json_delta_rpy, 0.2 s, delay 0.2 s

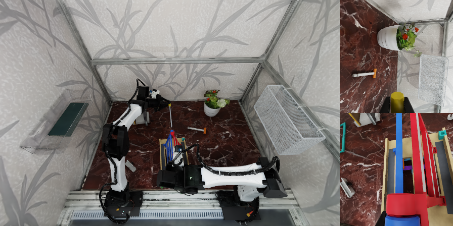R 131 44 189, 68 24 -69, 9 -96 -26, 23. L 501 63 237, 33 -87 -37, 3 -38 92, 13. Camera -119 46 888, 64 1 -77, 0 -100 -1

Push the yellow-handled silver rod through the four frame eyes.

{"right": {"position": {"x": -0.6, "y": 0.0, "z": -0.9}, "rotation": {"roll": -0.3, "pitch": 0.0, "yaw": 0.4}, "grip": 0.06}, "left": {"position": {"x": 0.1, "y": 0.0, "z": 1.1}, "rotation": {"roll": -0.1, "pitch": -0.2, "yaw": 0.0}, "grip": 0.00}}
